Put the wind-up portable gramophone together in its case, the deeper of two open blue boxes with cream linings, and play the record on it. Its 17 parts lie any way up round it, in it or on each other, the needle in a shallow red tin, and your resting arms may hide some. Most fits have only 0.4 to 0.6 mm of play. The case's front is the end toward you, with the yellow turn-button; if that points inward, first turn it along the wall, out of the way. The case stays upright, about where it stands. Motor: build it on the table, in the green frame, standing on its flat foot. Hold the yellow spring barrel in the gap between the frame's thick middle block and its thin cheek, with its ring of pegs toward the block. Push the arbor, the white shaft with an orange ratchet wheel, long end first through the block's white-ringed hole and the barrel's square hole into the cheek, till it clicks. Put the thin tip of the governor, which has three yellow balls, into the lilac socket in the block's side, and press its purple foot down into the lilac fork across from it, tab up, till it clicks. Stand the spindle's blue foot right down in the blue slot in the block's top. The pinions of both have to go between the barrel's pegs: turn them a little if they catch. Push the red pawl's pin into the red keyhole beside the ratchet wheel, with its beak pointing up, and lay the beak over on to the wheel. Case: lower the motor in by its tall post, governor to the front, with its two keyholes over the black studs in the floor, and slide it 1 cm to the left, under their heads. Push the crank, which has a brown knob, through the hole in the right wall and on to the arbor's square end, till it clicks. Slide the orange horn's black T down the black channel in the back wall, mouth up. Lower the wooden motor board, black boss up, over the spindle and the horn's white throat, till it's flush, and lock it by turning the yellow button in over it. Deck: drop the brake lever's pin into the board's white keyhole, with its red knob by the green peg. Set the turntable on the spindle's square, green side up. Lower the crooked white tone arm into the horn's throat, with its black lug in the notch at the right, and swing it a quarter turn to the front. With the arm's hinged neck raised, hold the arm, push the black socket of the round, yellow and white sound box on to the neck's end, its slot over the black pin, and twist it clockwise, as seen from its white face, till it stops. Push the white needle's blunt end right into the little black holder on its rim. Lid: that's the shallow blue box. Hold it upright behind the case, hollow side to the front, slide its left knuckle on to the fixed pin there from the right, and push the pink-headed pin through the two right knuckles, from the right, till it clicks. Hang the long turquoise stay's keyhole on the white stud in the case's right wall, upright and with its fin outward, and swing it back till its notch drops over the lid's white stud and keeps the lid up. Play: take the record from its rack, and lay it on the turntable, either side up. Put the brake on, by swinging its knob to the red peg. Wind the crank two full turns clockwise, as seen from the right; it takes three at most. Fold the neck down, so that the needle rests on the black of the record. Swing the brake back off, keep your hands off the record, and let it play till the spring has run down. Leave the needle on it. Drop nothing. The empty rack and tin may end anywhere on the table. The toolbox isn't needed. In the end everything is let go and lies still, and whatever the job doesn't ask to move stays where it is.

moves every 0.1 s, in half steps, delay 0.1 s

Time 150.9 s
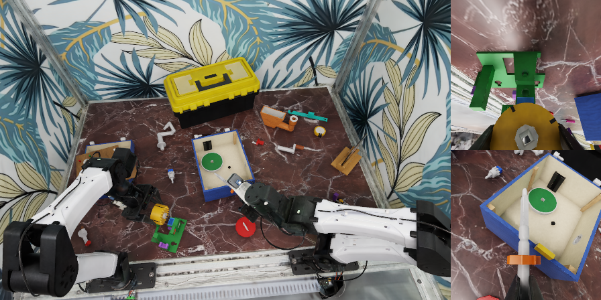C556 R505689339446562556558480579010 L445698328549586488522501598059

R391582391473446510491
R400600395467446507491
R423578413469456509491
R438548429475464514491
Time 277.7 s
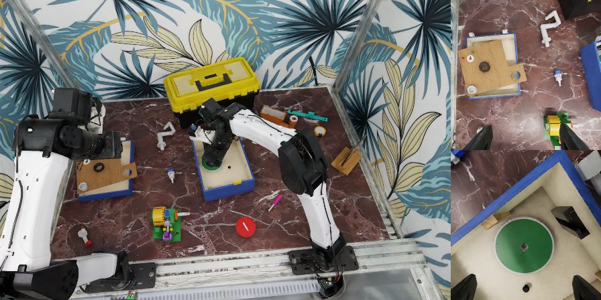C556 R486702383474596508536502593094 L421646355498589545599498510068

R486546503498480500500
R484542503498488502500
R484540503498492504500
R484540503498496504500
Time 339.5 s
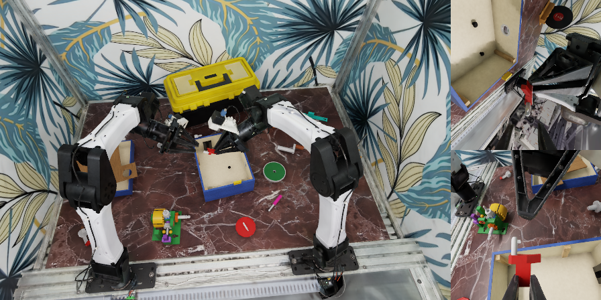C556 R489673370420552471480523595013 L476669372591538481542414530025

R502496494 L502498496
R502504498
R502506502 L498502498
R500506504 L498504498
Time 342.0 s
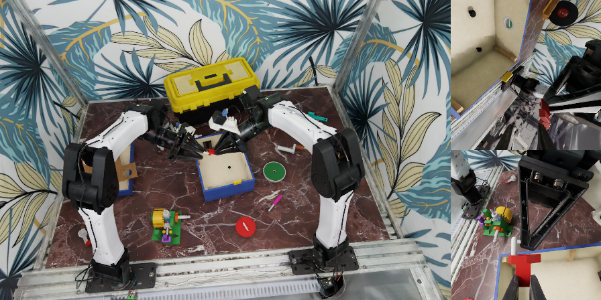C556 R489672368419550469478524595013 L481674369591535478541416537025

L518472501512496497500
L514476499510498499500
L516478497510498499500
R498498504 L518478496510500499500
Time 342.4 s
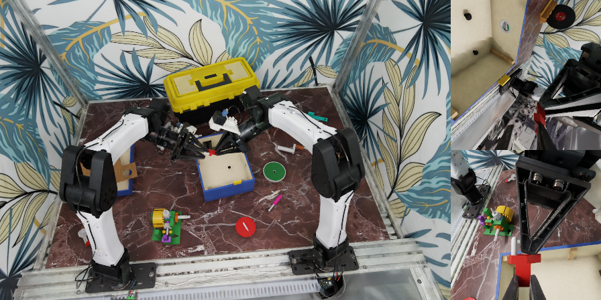C556 R489672368420550469479525594013 L483674369592535481540416537025

R496496502 L521480494512502499500
R494496501 L519478494512502499500
R494494501 L517476491510502499500
R492494499 L515476489510504497500
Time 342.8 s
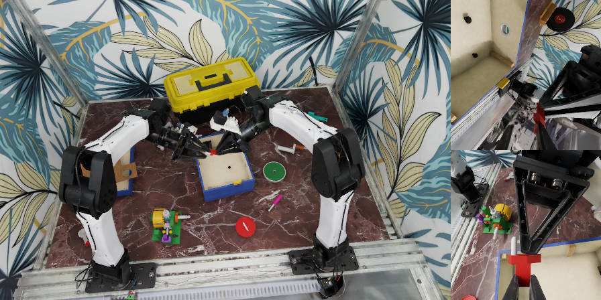C556 R490673368420551469480525595013 L483675370592536482540416538025

R492494499 L515476489510504497500
R492494499 L515476489512504497500
R492494499 L515476489510504497500
R494494500 L515474489510506497500
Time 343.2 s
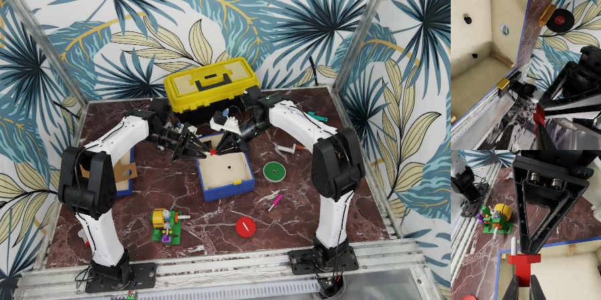C556 R490673368420552469480525595013 L484675370592536483540416538025

R492494499 L515474489510506497500
R492494499 L515476489510506497485
R492494499 L513476489510506497485
R494492500 L513478489508506499492
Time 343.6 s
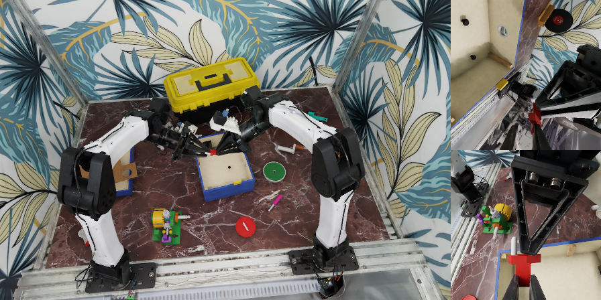C556 R490673368420552469480525595013 L484674370592535483539415536015

R496490502 L511484489504504498500
R496490502 L509486491504504498500
R496490502 L509486493506504499500
R496490502 L509486493504504500490
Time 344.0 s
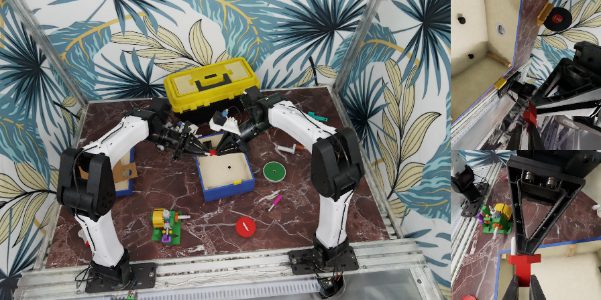C556 R490673368420552469479525595013 L484673370592535483539415535011

R496490502 L509488493504504500490
R496488502 L507492493
R496490502 L507492493
R496490502 L507492491
R496488502 L507492491
R496490502 L507492493
R496490502 L507492491
R496490502 L507492491
R496490502 L507492493
R496490502 L507492491
R496490502 L507492491
R496490502 L507492491
R496490502 L507492491
R496490502 L507492491502502500524
R496488502 L507492491502502500524
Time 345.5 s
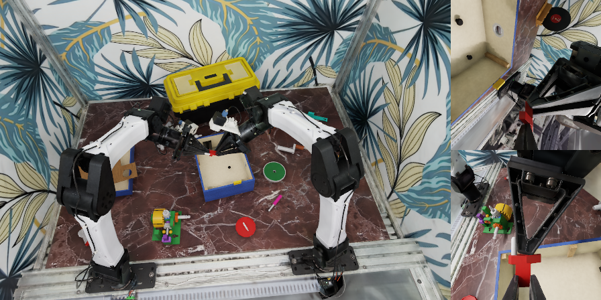C556 R490673368420552469479525594013 L484672370592535483539414534004

R496490502 L507492493502504500516
R504498496 L498492500
R508504495497502494490 L489490507
R508504495497502494490 L491492507
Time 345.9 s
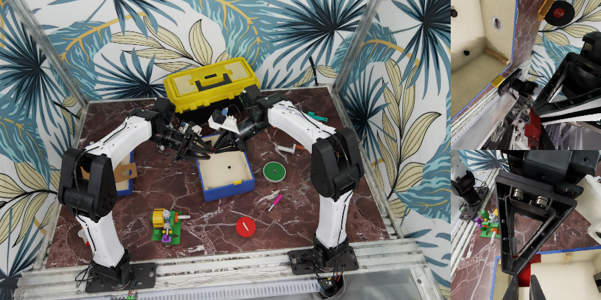C556 R488671369418548469477521595013 L487673368591536480540415533024

R508504495497502494490 L491492507
R508504495497502494490 L493492507
R508504495497502494490 L495492508
R508504495497502494490 L495492508
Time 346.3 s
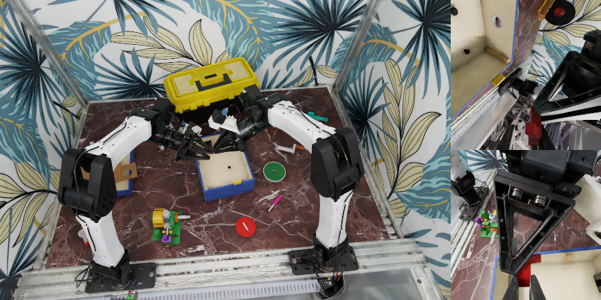C556 R488671369418548469477522595013 L487672367591536480541415533024

R508504495499502494490 L496496506
R506504497 L498498504
R506502499
R504502498
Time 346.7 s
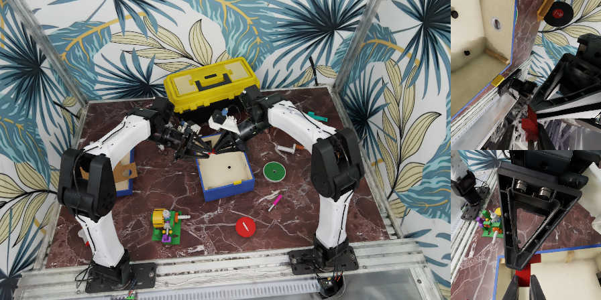C556 R489672369419549469478523595013 L486672368591536481540415533024

R504504498
R502504500
R502506500
R502506498
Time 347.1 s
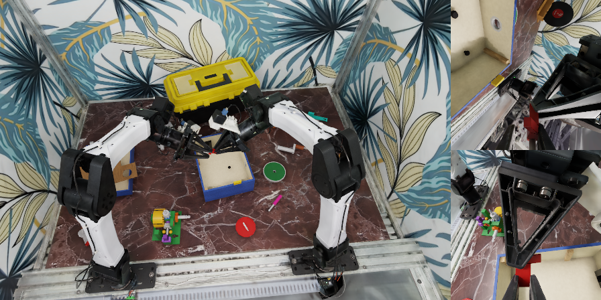C556 R489671369419550470479523595013 L486672368591536481540415533024

R500504498
hold
hold
hold
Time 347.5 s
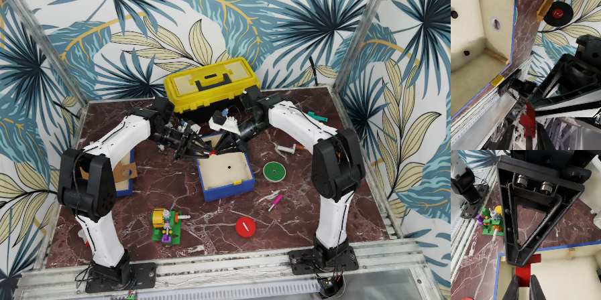C556 R489672368419551469479523595013 L486672368591536481540414533024

L494498501
L480492504
L459486507
L445482505
L444488499494500500500
L461502491488502499500
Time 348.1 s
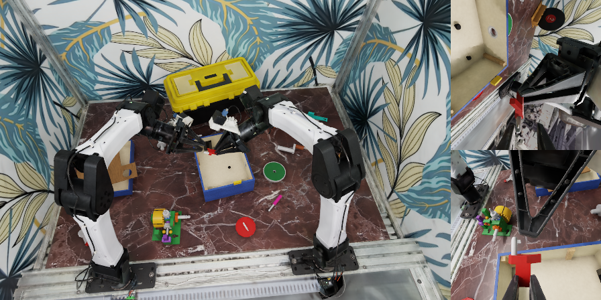C556 R489672368419551469479524595013 L479666371592536485539412527024

L481518486484504501500
L497524488484506499500
L503526492484504499500
L502526494484502499500
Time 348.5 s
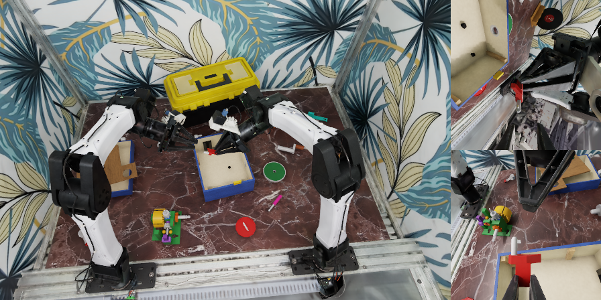C556 R489672368419551470479523595013 L475664371592537485539412527024

L504524496486502499500
L504524496486502499500
L504522498488502499500
L502514498490500499500
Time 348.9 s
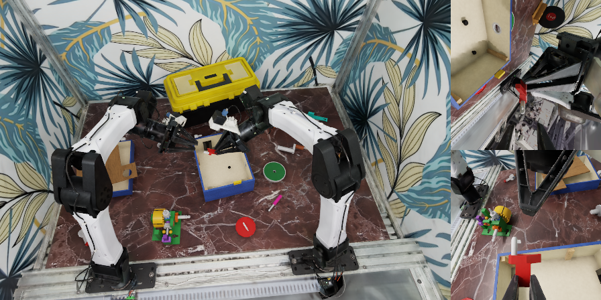C556 R489672368419550470479523595013 L475666370592536483539413529024

L502504496
L502500496
hold
hold
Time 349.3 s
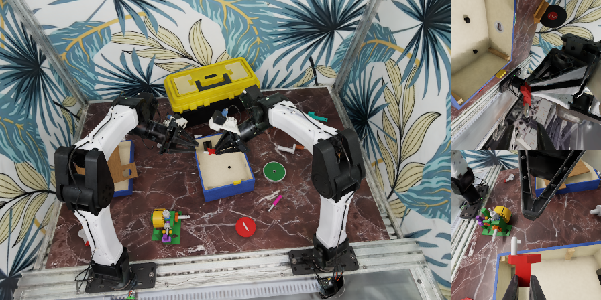C556 R489672368419550470479523595013 L476667371592535482539413531024

hold
L516508497500500500500
L528512496
L536512497504502500500
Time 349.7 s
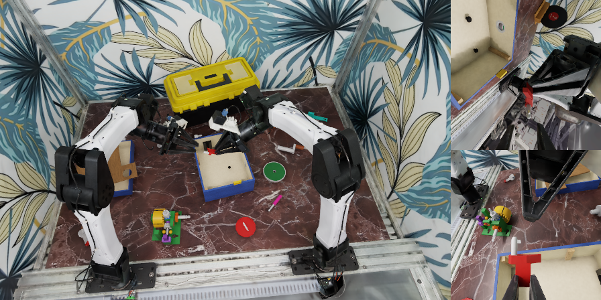C556 R489672368419550470479523595013 L476669370592535482539414534024

L534500499508502499500
L528492502510500499500
L522490502510500499500
L522488502510500499500
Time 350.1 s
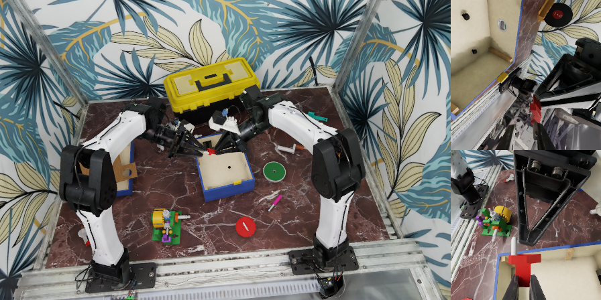C556 R489672368419550470479523595013 L481672369592534480539415535024

L518486500512500499500
L516488499510500499500
L516486499510500499500
L520488498510500501500
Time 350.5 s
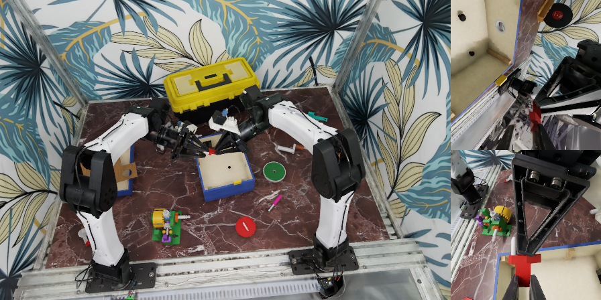C556 R489672368419551470479523595013 L483673370592534481539415535024

L518488496510500501500
L516488495510502501500
L514488495510502501500
L506488499510502501500
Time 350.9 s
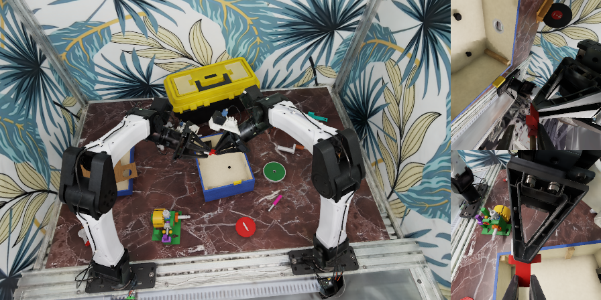C556 R489672369420551470479523595013 L485673369592534481539415535024

L500488502510500501500
L500488502510500501500
L500488502510500501500
L500490502508500501500
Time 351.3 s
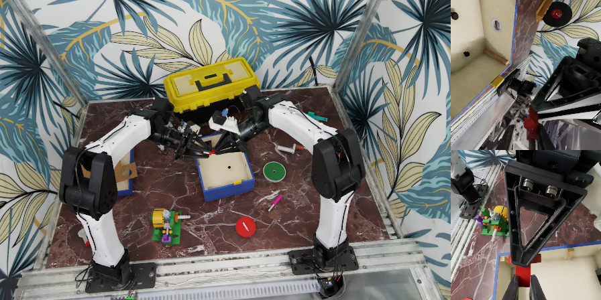C556 R489672369419551470479523595013 L486672369592534481539414534024

L500496502
hold
L500504502
hold
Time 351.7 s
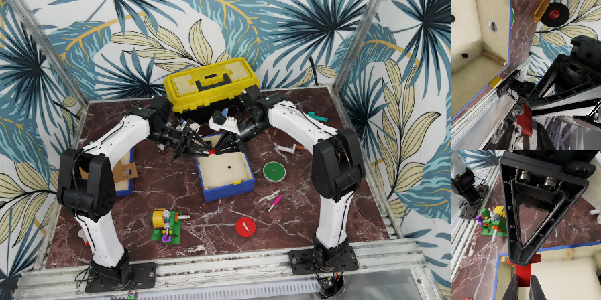C556 R489672368419550470479523595013 L486671369592535482539413531024

hold
L502502500500500500486
L502502500500500500486
L502502500500500500493
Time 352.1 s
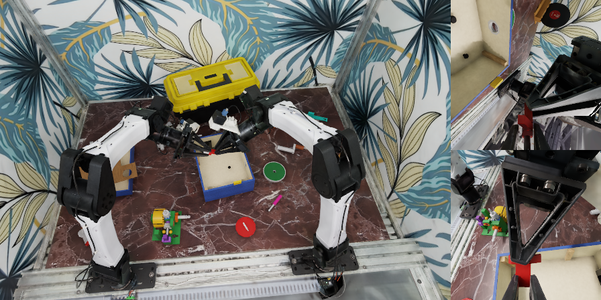C556 R489672368419550470479523595013 L486671369592535482539413531014

hold
hold
hold
L500502500500500500490
L500502500500500500490
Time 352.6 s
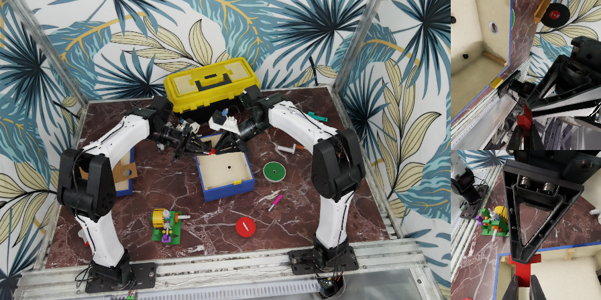C556 R489672368419550470479523595013 L486671369592535482539413531010

L500502500500500500492
L500500500500500500492
L500502500500500500492
hold
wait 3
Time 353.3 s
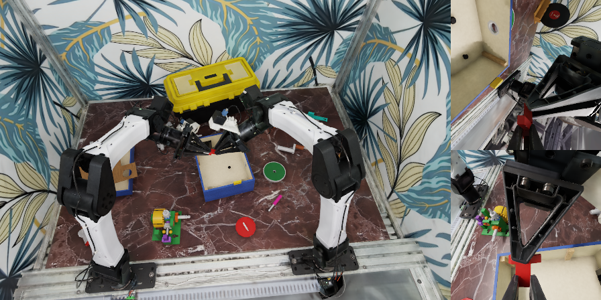C556 R489672368419551470479523595013 L486671369592535482539413531009

R500500500500500500514
R500500500500500500512
R500500500498500500510
hold
hold
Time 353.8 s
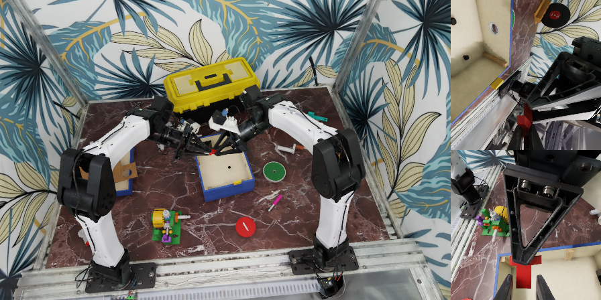C556 R489672368419550470479523595025 L486672369592535482539413530009

hold
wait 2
R511494507
R521486510
R539478517
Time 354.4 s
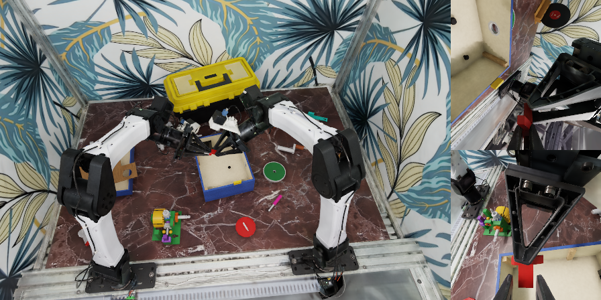C556 R489671368419550469479524595025 L486672369592535482539413530009

R552474522
R550480520
R541490511
R524508502
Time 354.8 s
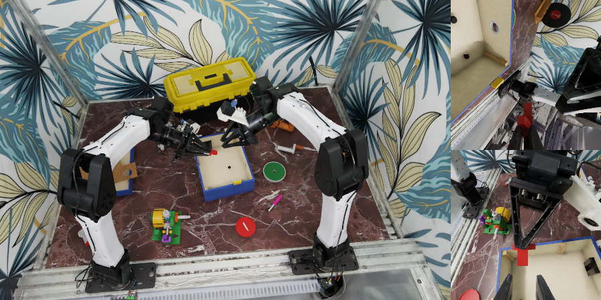C556 R495665372418550472480521596025 L486672369592535482539413531009

R514516499
R508520503
R507520507
R505520508
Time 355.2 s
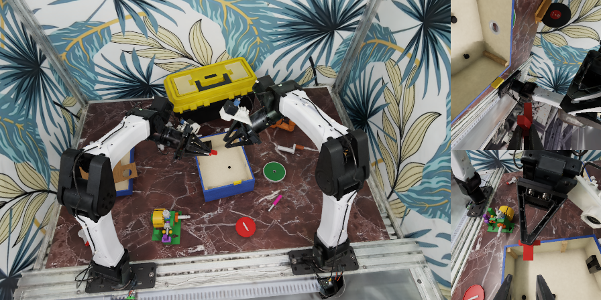C556 R497663370419550470478522595025 L486672369592535482539413531009

R505520510
R505518508
R503512506
R502504502
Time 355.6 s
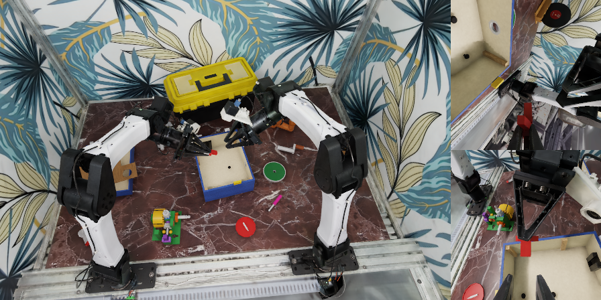C556 R498666371419550469478523595025 L486672369592535482539413531009

hold
hold
hold
L500498498514504497492
L500500496530506497492
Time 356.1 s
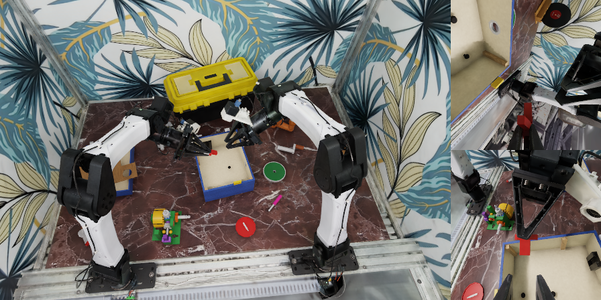C556 R498666371419550469478523595025 L486672369592535482539413531009

L500502494555512493492
L499504490573514490492
L499500492587518491492
L500500494595518490492
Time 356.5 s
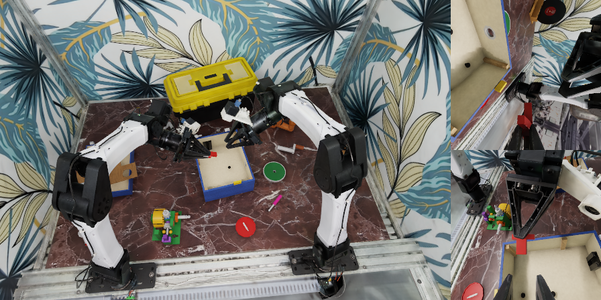C556 R498666371419550469478523595025 L485672367592535484537408511009

L502500496599518492492
L502502496601518492492
L502498498603516495492
L502496498605516493492
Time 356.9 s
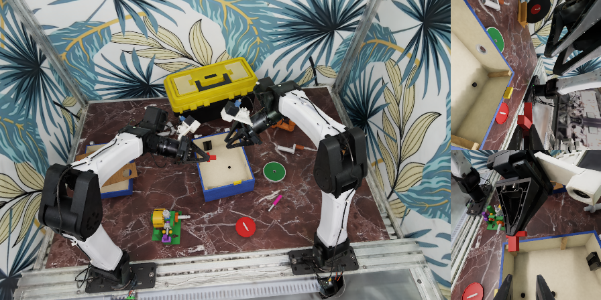C556 R498666371419550469478523595025 L485672363593535491531410470009

L500494496605516495492
L500492496605516495492
L500492496605514497492
L500490494607512497492
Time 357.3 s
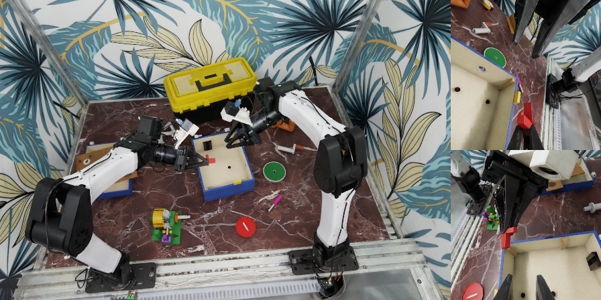C556 R498666371419550469478523595025 L484672360594534498523431432009

L499488492607512497492
L499486492607510497492
R491504489516498503500 L497484490609510497492
R484506477532498507500 L497484488609508497492
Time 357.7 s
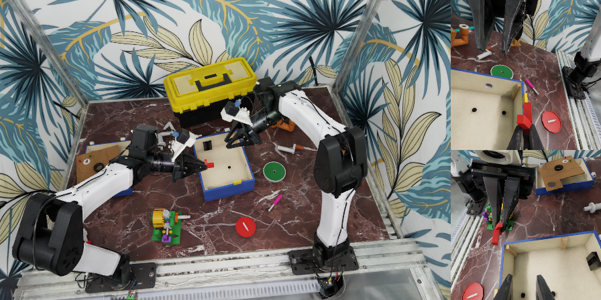C556 R498666371419550469478523595025 L483672355595531506516467407009

R476506456555498515500 L495480486608506499492
R467490443579498521500 L495478484608506499492
R465472441594500532500 L494476481608504499492
R466466451599504538500 L492476479606502499492
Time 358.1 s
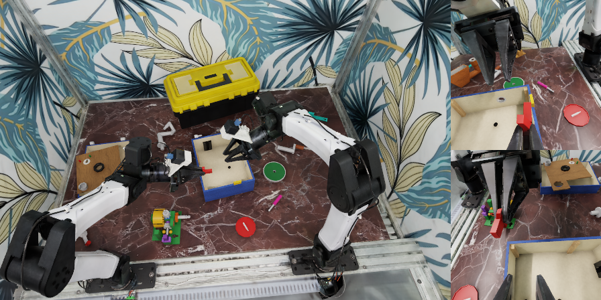C556 R496671360418551475474505596025 L482672349596525513510512401009

R476464454596510546500 L493480485590500500492
R482458452594514554500 L495478492574498498492
R487450467580514551500 L498480502552496498492
R489438483566514548500 L500486504534496499492
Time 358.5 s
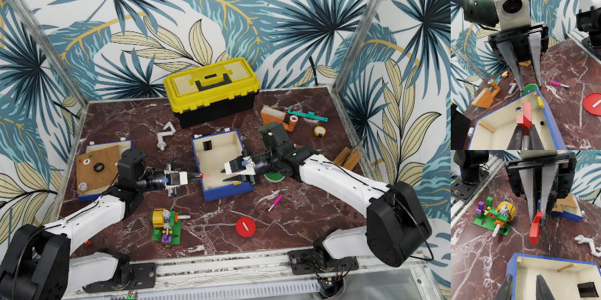C556 R496672344409541492476464590025 L481671345597518518508548412009

R489438509547514536500 L500490506522494500492
R491452515532512525500 L500494506514494499492
R493462517521510516500 L500498504510494499492
R495474512515510509500 L500500504508494501492
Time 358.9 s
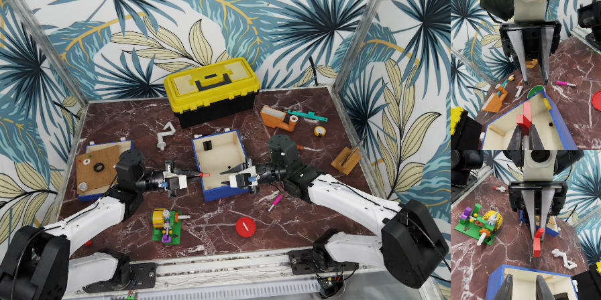C556 R495668342404529500484445582025 L481669345597516520508555417009

R497480508511508507500 L500500504506496500492
R498482506511508507500 L500498504
R500484506509506507500
R500488504508504505500
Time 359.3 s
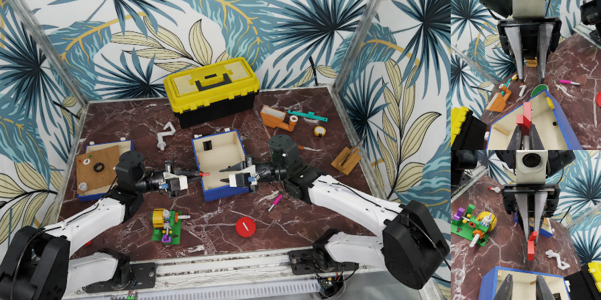C556 R495666343404527504487442580025 L481669346596516522509558419009

R500494504
hold
hold
hold
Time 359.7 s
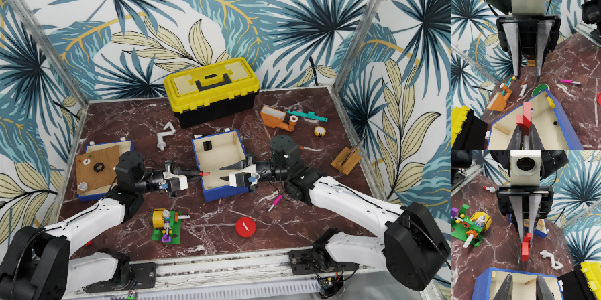C556 R494665344403525506489439579025 L481669346596516523510558419009

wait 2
R484506501
R472508504
R463512507
R469510513498502500500
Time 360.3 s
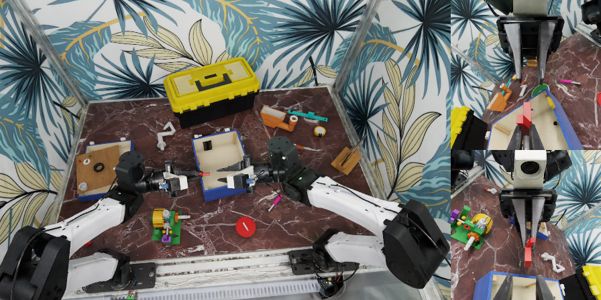C556 R492666343403525504488440579025 L481669346596516523510558419009

R473502516
R475492516
R473492516
R477490516
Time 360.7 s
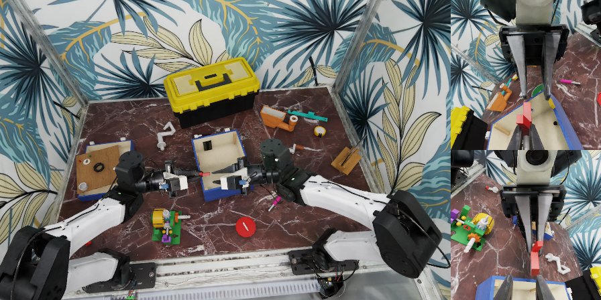C556 R489669343404526504487441580025 L481669346596516523510558419009

R477488516
R477486516
R475488514
R477484512
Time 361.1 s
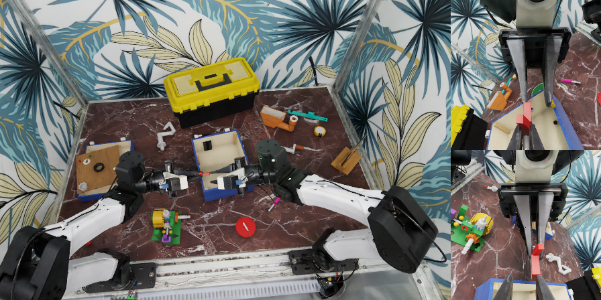C556 R487670344404527505488441580025 L481670346596516524510558419009

R479482510503500506500 L502496496
R481480508503500506500 L504494494
R481480508503498506500 L505492492
R481480506506498504500 L505492492
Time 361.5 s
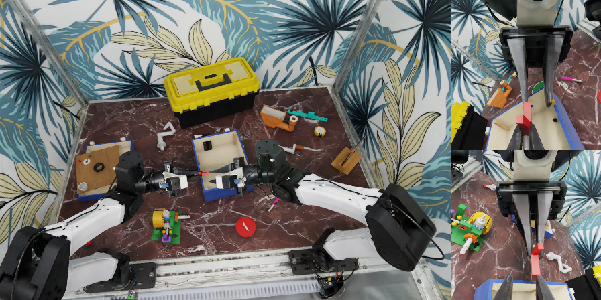C556 R487671344404527506489442581025 L480670347595517525511557419009

R481480506505498506500 L505492492502506498492
R481480506505498506500 L505492492502506498492
R481478506505498506500 L505492492502506498492
R481480506505498506484 L507492493502506498492
R481480506506498504484 L507492491502506498492
R484482503504496504493 L507492493504504498492
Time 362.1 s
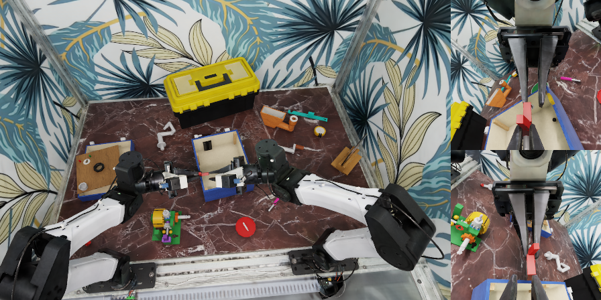C556 R486670345404526508490441580012 L480671346596517524511556418009

R484486497502494504500 L504490496504504498492
R484486497502494504500 L504490496504504498492
R484486497502494504500 L504490494504504498492
R484484497502494504493 L506488495504504496492
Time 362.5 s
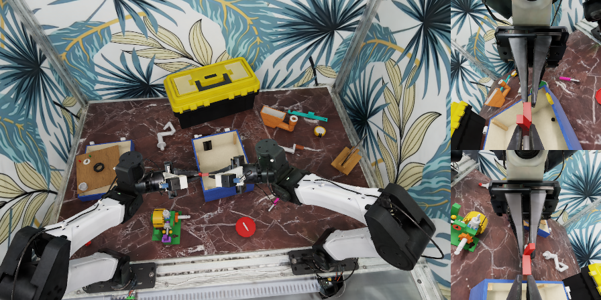C556 R486670345404526508491441580008 L480671346596517524510556418009

R484484497502494504493 L506488495506504497492
R484484495502492504500 L506488495506504497492
R484484495502492504500 L506488495506504497492
R486484495502494504500 L506488495504504496492
